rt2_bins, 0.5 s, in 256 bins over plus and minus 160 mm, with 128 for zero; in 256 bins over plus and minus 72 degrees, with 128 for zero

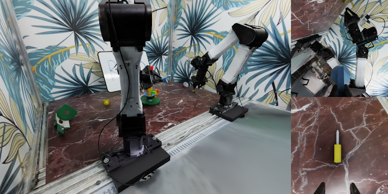R 257 -398 57, 36 -31 -88, -54 -84 8, 31. L 193 29 190, -7 -97 -24, 65 -23 73, 8. Camera -301 462 349, 77 -53 -36, -57 -82 0

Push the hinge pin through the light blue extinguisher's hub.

0 128 129 128 128 128 128 169 128 128 128 128 128 128 255
